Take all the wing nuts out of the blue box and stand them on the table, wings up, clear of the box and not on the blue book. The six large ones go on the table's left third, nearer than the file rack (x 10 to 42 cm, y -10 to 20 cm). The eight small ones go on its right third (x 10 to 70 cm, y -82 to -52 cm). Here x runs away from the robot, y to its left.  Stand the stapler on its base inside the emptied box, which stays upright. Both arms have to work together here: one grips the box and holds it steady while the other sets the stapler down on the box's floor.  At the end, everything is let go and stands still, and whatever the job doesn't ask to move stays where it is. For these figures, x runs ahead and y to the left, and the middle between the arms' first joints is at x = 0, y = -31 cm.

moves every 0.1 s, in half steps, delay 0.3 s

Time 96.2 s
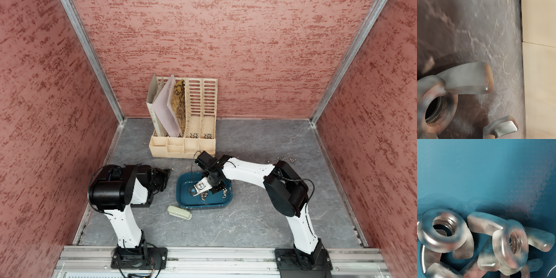C551 R500720355482597516451477584006 L452720377537551577522414546008

L500508496
L500508496
L500508496
L500508496
L498508496
L500508496
R510494495498500498500 L500504494496500500514
R519488489 L500500494496500500508
R523472485494500494500 L497500484496502500500
R523456485494500492500 L494508470492502500500
R525422481492504492500 L489502451488502499500
R525390481492508494500 L489498439484502497500
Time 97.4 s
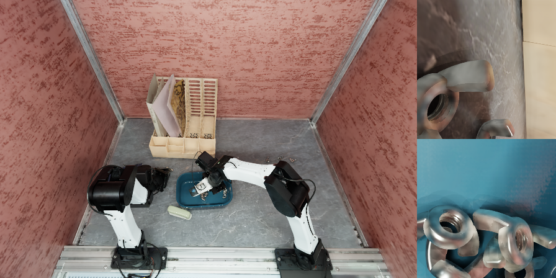C551 R501720354483597516451477584006 L451720376537551577522414547018

R545362489486538493500 L493468448486502497500
R566352496480564491500 L498438464492504496500
R592384507467594490500 L502418494506504496500
R609420514457614489500 L502394528526504498500
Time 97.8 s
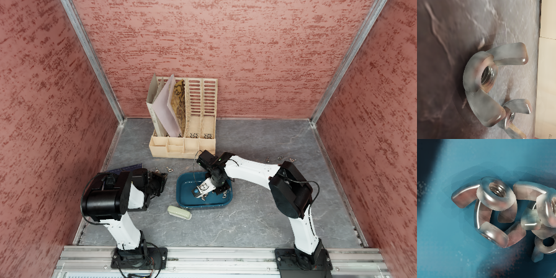C551 R506713350490599510452487587007 L448720369535557574522418553015

R613454517446622497500 L505404544534506498500
R603474518444622505500 L507410554536506498500
R595492522443620517500 L507412560540506498500
R587498527444618525500 L508408565542506498500
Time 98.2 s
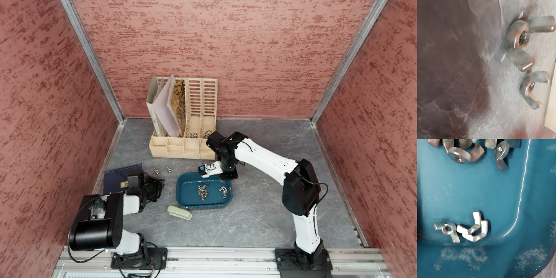C551 R519696355495600501494498600007 L447718361534566567520425563015

R584500535450618535500 L508404567544506499500
R586504539453616543500 L508404567544506499500
R588506545463614552500 L509412561542506498500
R585498559477614557500 L507428548536506498500
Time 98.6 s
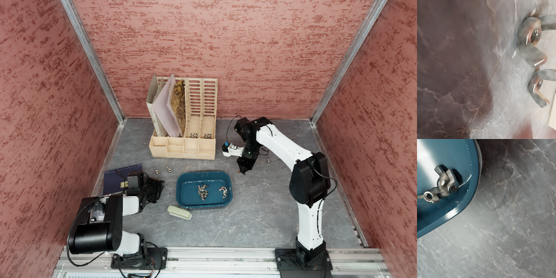C551 R538694362483597483554523581007 L446718360534567566520426564015

R586488571494614562500 L506450534526504500500
R589476583508614565500 L505464524520504499500
R597474586520610563500 L503472520516502501500
R605478590529608560500 L499478516512500501500
